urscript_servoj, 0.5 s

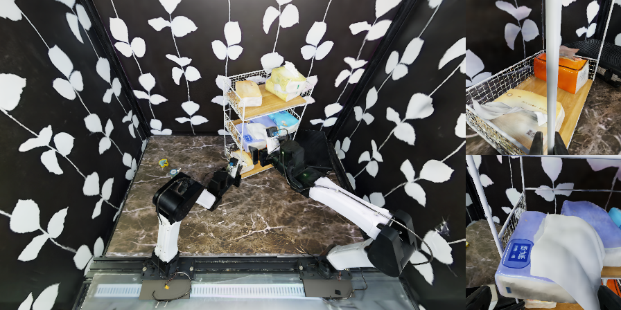R joints 38 81 64 3 10 1, 389 -56 313, 88 42 -24, 43 -90 1, 95. L joints -35 116 44 63 0 1, 419 19 114, 82 -56 -15, -57 -82 0, 7. Camera -128 66 870, 64 -1 -77, 0 -100 1
servoj([0.6599, 1.4104, 1.1210, 0.0462, 0.1768, 0.0256]) # right
rq_move(1) # right
servoj([-0.6074, 2.0167, 0.7726, 1.0986, 0.0022, 0.0123]) # left
rq_move(237) # left

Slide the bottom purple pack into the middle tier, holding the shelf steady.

servoj([0.7079, 1.4347, 1.0502, 0.1334, 0.2947, 0.0613]) # right
rq_move(121) # right
servoj([-0.6079, 2.0244, 0.7713, 1.0882, 0.0106, 0.0110]) # left
rq_move(255) # left
